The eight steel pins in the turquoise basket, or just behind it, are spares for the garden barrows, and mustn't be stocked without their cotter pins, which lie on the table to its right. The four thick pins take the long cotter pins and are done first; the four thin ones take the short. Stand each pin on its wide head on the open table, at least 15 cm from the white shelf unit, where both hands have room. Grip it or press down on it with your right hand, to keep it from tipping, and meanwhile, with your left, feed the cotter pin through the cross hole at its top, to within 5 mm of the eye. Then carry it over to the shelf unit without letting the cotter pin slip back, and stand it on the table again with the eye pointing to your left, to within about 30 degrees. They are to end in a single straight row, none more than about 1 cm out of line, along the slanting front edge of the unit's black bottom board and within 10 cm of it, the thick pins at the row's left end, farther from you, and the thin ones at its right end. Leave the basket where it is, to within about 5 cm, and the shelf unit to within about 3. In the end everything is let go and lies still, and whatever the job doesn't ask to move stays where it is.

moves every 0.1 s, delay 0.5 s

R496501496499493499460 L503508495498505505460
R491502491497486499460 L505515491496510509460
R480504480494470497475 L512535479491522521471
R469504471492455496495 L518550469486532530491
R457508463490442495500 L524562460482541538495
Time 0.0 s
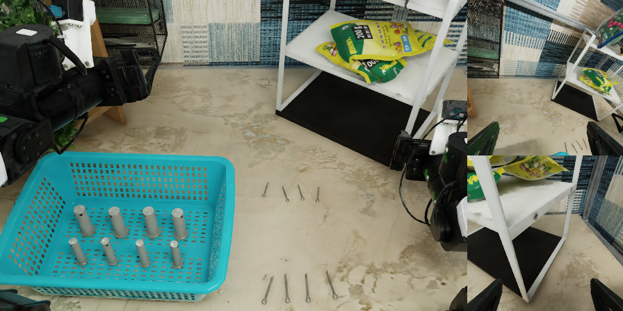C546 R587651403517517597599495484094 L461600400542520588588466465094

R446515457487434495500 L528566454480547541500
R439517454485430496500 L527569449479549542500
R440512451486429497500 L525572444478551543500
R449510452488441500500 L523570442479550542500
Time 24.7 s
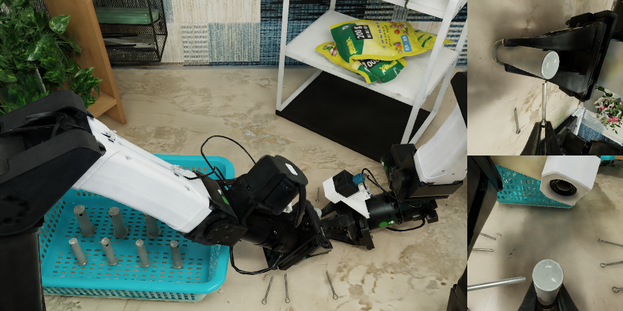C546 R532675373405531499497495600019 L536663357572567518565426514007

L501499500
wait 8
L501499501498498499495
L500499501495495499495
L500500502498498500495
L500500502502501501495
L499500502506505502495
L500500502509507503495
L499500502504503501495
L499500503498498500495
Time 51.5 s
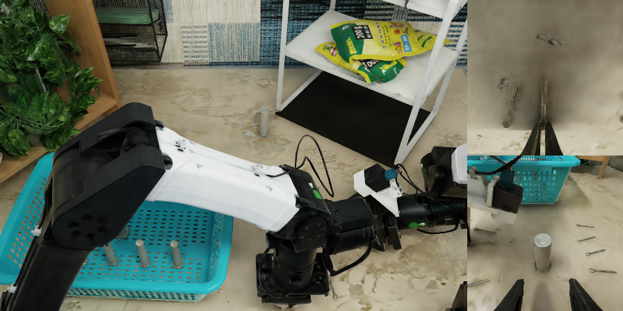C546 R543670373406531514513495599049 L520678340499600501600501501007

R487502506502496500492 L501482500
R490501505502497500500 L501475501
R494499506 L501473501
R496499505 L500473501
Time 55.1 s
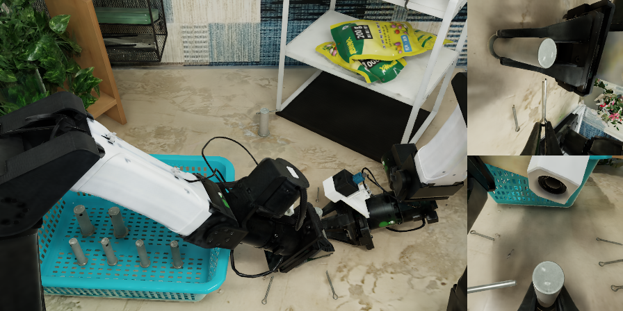C546 R532675374405531500499496600019 L537662356573566518565425511007

L499501502
hold
hold
hold
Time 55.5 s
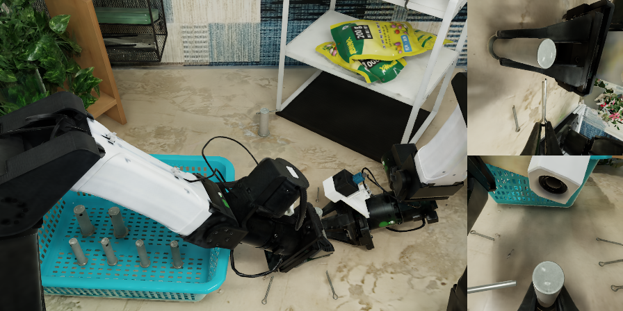C546 R532675374405531500499496600019 L537663356573566518566425510007

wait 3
L500499501498498499495
L500499501496496499495
L500499502499499499495
L500499502503502501495
L499499502507505502495
L499499502509507502495
L499499503504503501495
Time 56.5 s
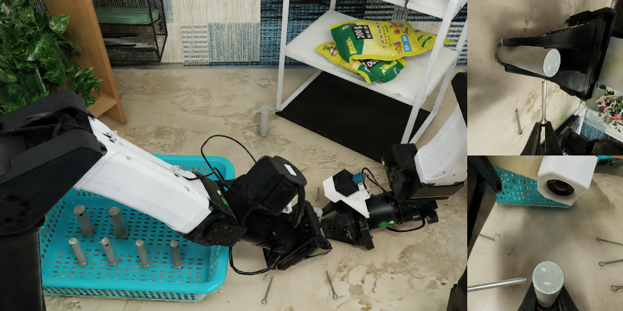C546 R532675374405531500499495600019 L536663357572567518566425511007

L499499503499498499495
L499499503493494498495
L499499502490491497495
L500499502495495498495
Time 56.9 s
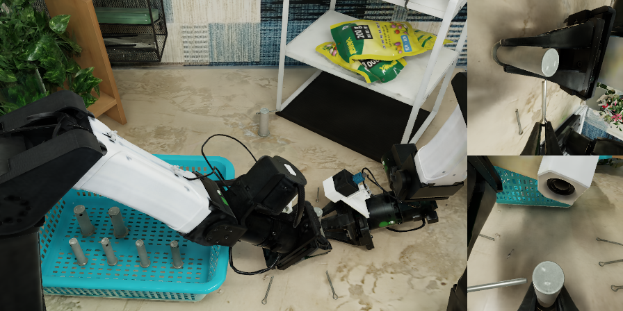C546 R532675374405531500499495600019 L536663357573567518567426506007

L500499502501500500495
L499499502506504501495
L499499502509507502495
L499499503504502501495
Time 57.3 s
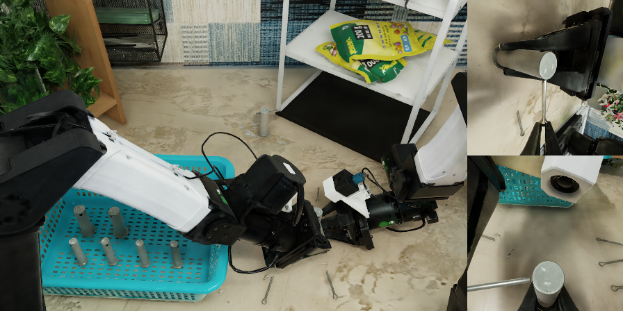C546 R532675374405531500499495600019 L536663358573567518566426508007

L499499503499498500495
L499499502497496499495
L499499502497497499495
L499499502498497499495
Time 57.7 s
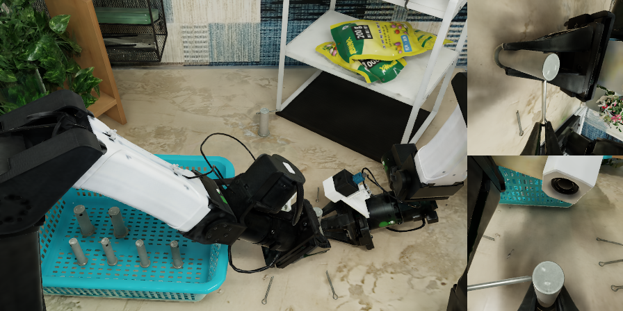C546 R532675374405531500499495600019 L536663358573567518566426508007

L499499502498497500495
L499499502498497500495
L499500502
L499500502
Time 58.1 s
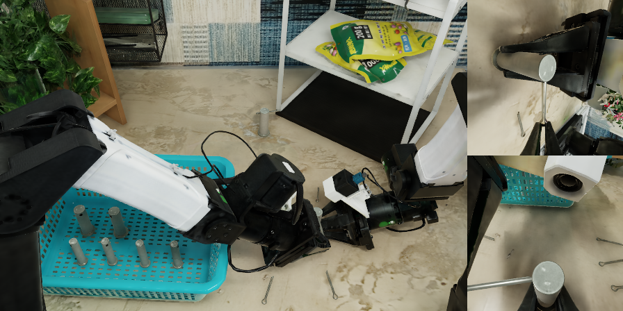C546 R532675374405531500499495600019 L536663358573566518567426506007

hold
L498500502500499501495
L498500504501500501495
L497500505
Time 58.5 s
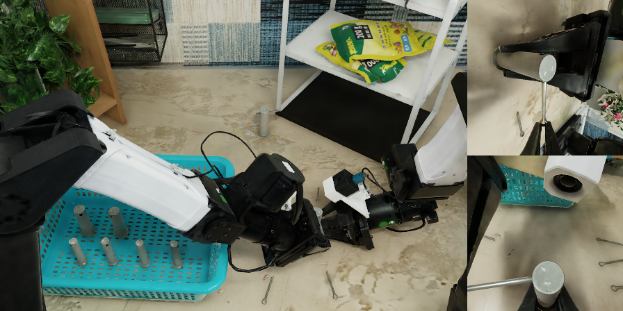C546 R532675374405531500499495600019 L536663358573566518566425507007

L497500505500498501495
L497501505
L497501505
L497501505
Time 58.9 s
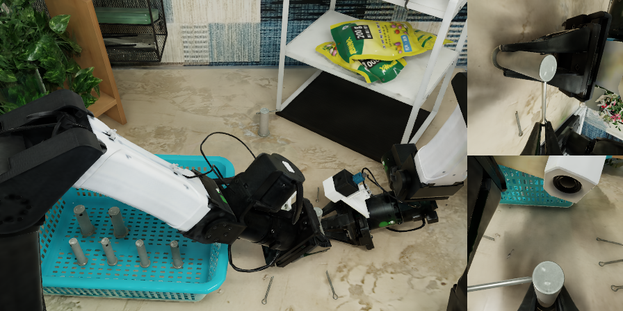C546 R532675374405531500499495600019 L536663358573566518566425508007

L497501505
L497501505
L497501505
L497501504
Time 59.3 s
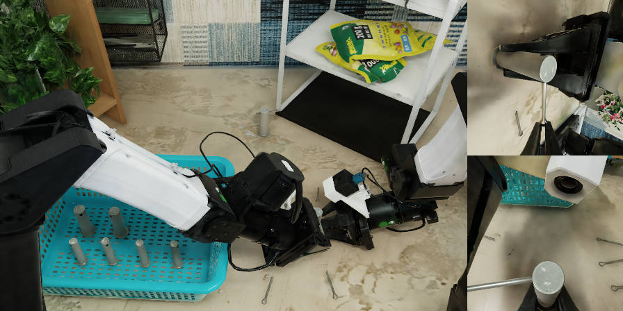C546 R532675374405531500499495600019 L536663358573566517565425509007

L497501503
L498501502
L498501502
L498501502
L498501501
L498501501
L498501501
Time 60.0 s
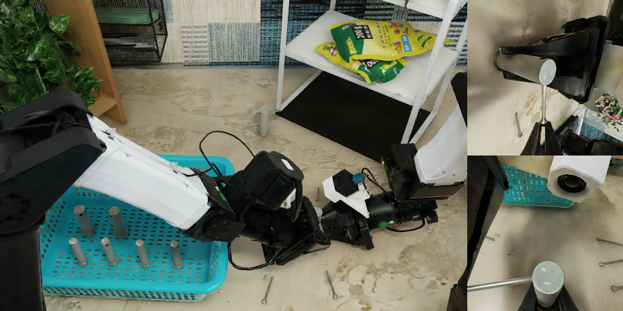C546 R532675374405531500498495600019 L536663359573566518565425509007

R501502499 L498501500
R501501499 L498501500
R501501499
R502502499
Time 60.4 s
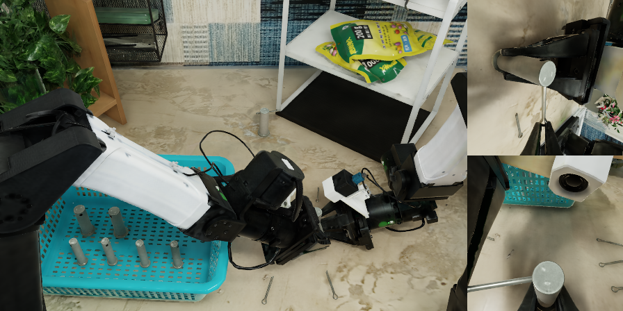C546 R532675374405531500498495600019 L536663359573566518566425509007

R502502499
R502501499 L498501501499502500495
R502501499 L498501503
R502501499 L497500509
R502502499 L497500513
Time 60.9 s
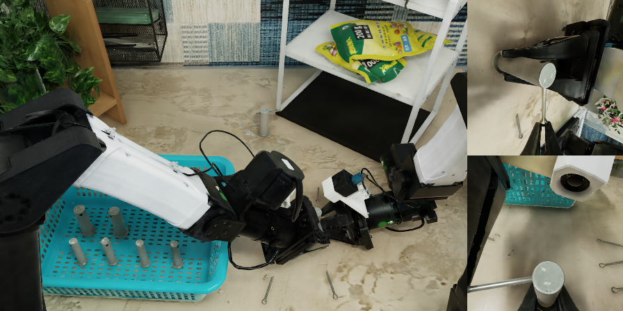C546 R532675374405531500498495600019 L535663360572566519566425509007

R502502499 L497500516
R502502498 L498501515
R502502499 L499502515
R503502499 L500502512
R503502499 L501502510
R503502499 L501502510
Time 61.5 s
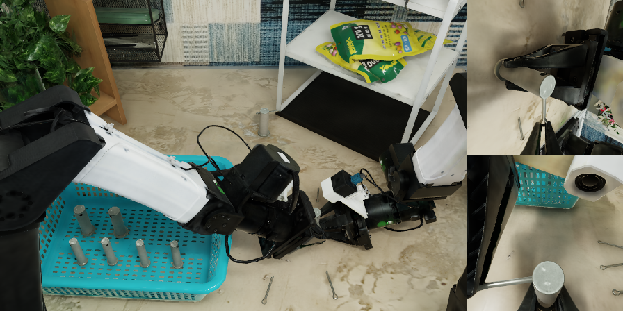C546 R531675374405531499497494600019 L534662362573567517566426509007

R503502499 L501502512
R503502499 L501502513
R503502499 L501503509
R503502499 L502503506
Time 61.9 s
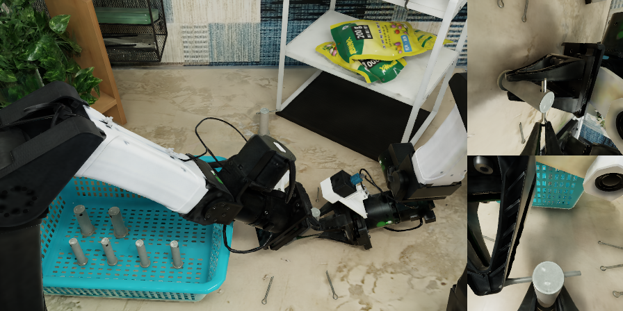C546 R531675374405531499497494600019 L534662365573567517566426510007

R503502499 L503503503
R503502499 L503503502
R503502499 L503503502
R503502499 L503503502
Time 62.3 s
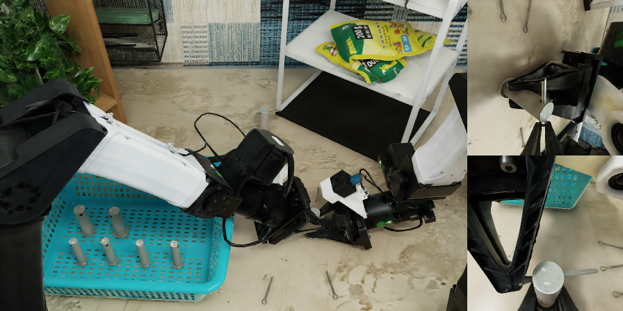C546 R531675373405531499497494600019 L533662369572567518566426510007

R503502499 L503503502
R503502499 L503503502
R503502499 L503502502
R503502499 L502502502
R502502498 L501501501
R502502498 L501502501
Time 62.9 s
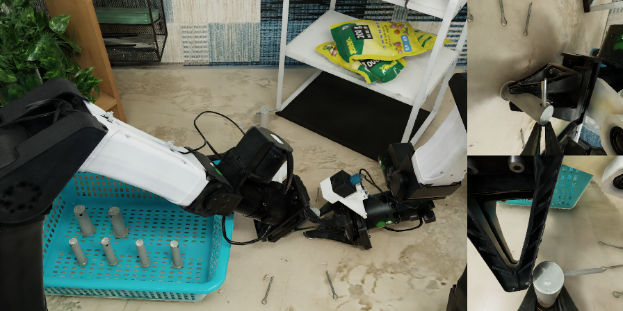C546 R531675374405531499497494600019 L533662369572567517566426510007

R502502498 L501502501
R502499498 L501501500501500499523
R502497498 L501501499501500499523
R502495498 L502501496500500499517
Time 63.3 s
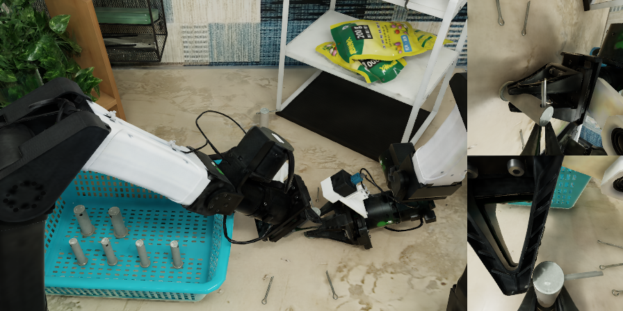C546 R531675374405531499498494600019 L534662369573567517566426509007

R502494498 L505496491
R502494498 L504496490
R502494498 L504496490
R501494498 L501493488
R501494498 L498490486
R501494498 L492485479501503499500
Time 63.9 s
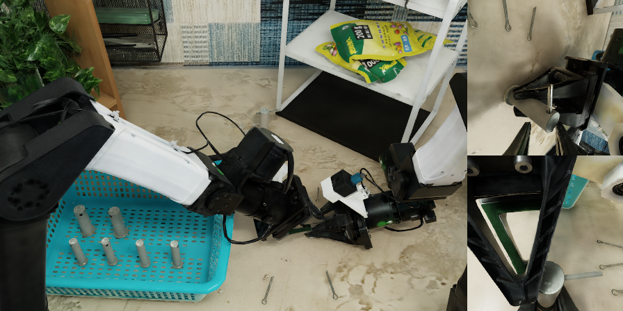C546 R531675374405531500498494600019 L533664370572567518567426510029

R501495499 L487479473501503501500
R500489500 L473468472506508507518
R500483500 L466457474511514511518
R498473506501504502490 L457444480518522517510
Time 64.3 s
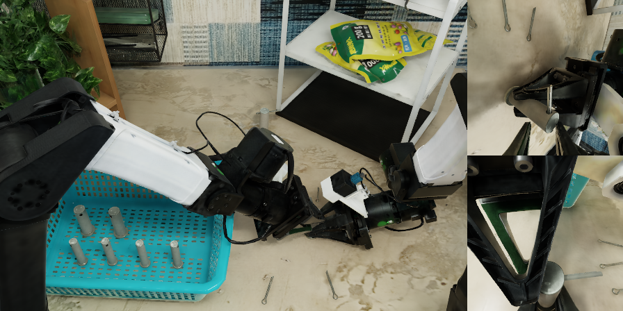C546 R531675374405532500498495600019 L533664370572567518567426510029

R495464512502507505490 L448440486522526523500
R491459527503516507490 L440450491522530526500
R487459541504524508490 L434460491520533527500
R484461554505531508490 L427485487514537527500
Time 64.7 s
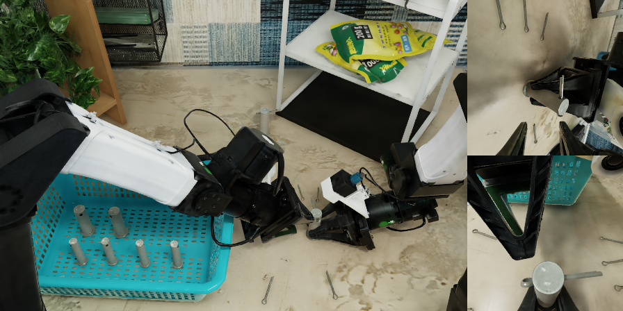C546 R533675372406535499498498600019 L525659368566572521573431506046

R480459563507535508490 L424501484509541525500
R479457571510537509490 L426510484505544523500
R480455574512539509490 L429512482503547520500
R482456576514541509490 L433514480502550518500
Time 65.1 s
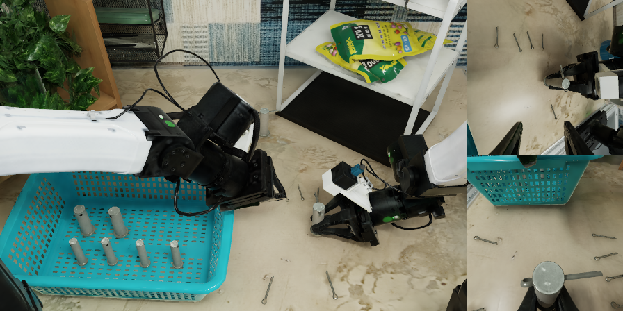C546 R534670373408539508509500600019 L511644370556579527583448480046

R482459575514542509490 L435514480501551516500
R483461576514542509490 L439513482501550515500
R483456579516543509490 L442513484501549514500
R484452580518543510490 L458511486501541510500
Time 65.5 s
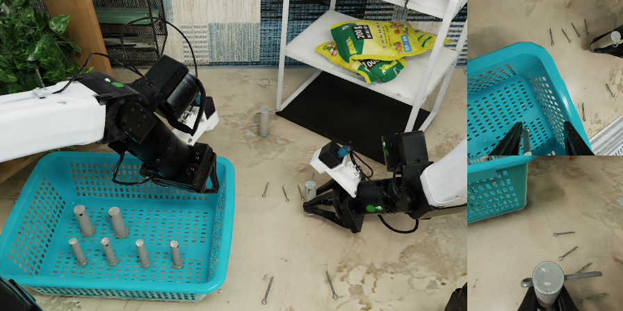C546 R532669385419545537542502591019 L484646374536591523585478452046

R484451578518544510490 L471510486500534507500
R485453574517543510490 L490505488500525502500
R487456568516542510490 L503501489500517499500
R490461554514534510490 L510499490499511497500
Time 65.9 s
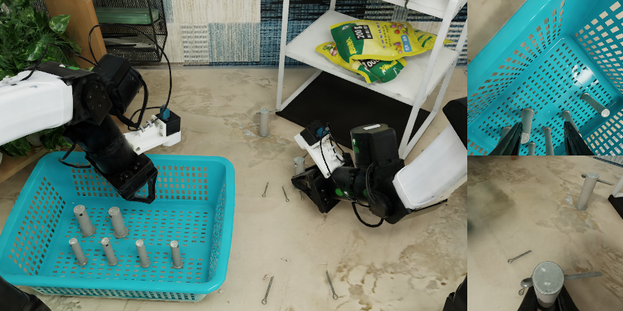C546 R529670400442549565574497567019 L459652375521597513565496424046

R493467541512527510490 L512498490499507495500
R494472525510517510490 L512498490498505495500
R492473517510509510490 L513498490498504495500
R487472512510504510490 L512498491499502494500
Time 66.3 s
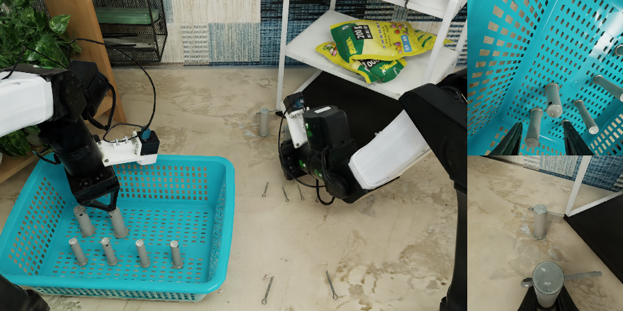C546 R525666421480544587595488528019 L446656374512599509540504408046

R483470512511501511490 L511497493499502495500
R481469513512499511490 L508496496500501496500
R479468513512498512490 L505495500
R480469513512498511490 L502496501
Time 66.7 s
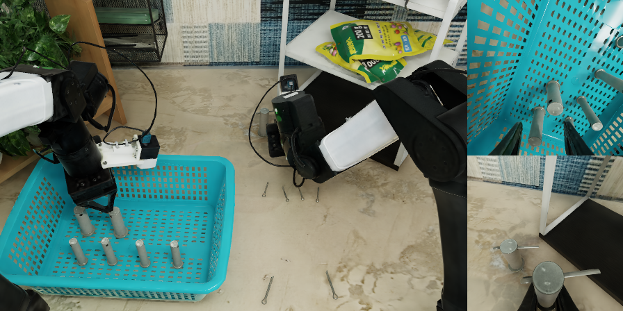C546 R528665428501543590599486505019 L445656374512599508537504407046

R484473511511499510490 L501497502
R489482509509499508490 L500498502
R494492507506499506490 L500499502
R497505506504499504490 L499499502
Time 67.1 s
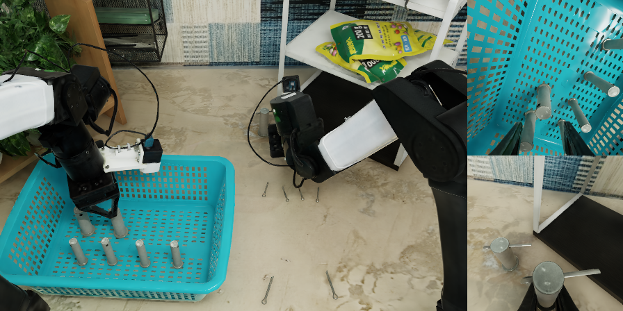C546 R527665428503542591599486503019 L448656371516599506535500406046

R498513506503499503490 L499499502
R498519506503499503490 L499499502
R499521506503499503490 L499499502
R500518506504499503490 L499499502
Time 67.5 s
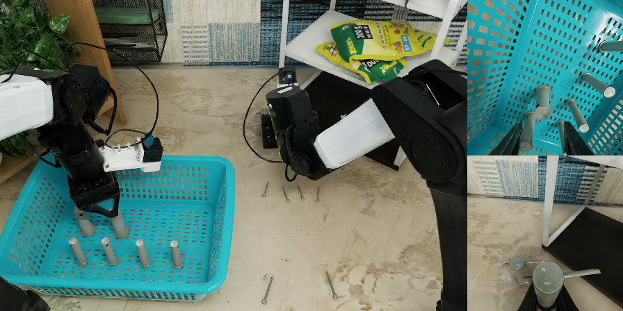C546 R524661430500536593600491503019 L448656371516598506535500406046

R500514507505500503490 L499499502
R501508507505500503490 L500499502
R501504506505500503490
R502501505504500502490
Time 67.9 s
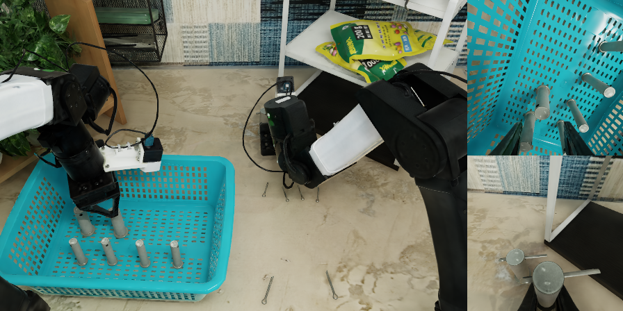C546 R523668431500537593600492504019 L448656371516598506535500406046

R503501504
R504501503
R504501503
R504501503
